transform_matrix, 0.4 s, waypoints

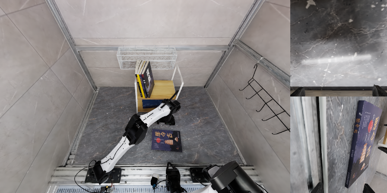R 33 -79 51, 81 4 -59, 58 3 81, 47. L 316 -84 43, 0 0 -100, -8 -100 0, 84. Camera -50 65 801, 65 0 -76, 0 -100 0
right matrix: -0.054 0.584 0.810 0.033 0.999 0.035 0.041 -0.079 -0.004 0.811 -0.585 0.051; gripper: 0.047
left matrix: 0.997 -0.078 0.003 0.316 -0.078 -0.997 0.000 -0.084 0.003 0.000 -1.000 0.043; gripper: 0.084

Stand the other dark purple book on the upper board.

right matrix: -0.054 0.588 0.807 0.036 0.999 0.034 0.042 -0.077 -0.003 0.808 -0.589 0.035
left matrix: 0.993 -0.121 0.003 0.313 -0.121 -0.993 -0.001 -0.090 0.003 0.000 -1.000 0.029
